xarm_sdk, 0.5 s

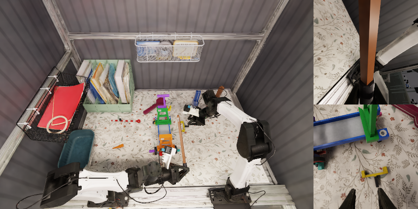R 381 -146 119, 9 59 -81, 98 -19 -3, 32. L 83 -65 186, 23 -94 -23, -45 -32 83, 16. Camera -107 67 894, 63 -1 -78, -2 -100 0
right.set_servo_cartesian([380.7, -145.8, 119.0, -177.9, -36.3, 78.0])
right.set_gripper_position(302)
left.set_servo_cartesian([83.2, -64.9, 186.0, 105.6, -30.1, 6.0])
left.set_gripper_position(158)

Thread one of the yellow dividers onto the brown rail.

right.set_servo_cartesian([398.3, -166.3, 76.0, -180.3, -30.8, 87.4])
right.set_gripper_position(300)
left.set_servo_cartesian([83.1, -64.9, 186.0, 105.7, -30.1, 5.9])
left.set_gripper_position(0)
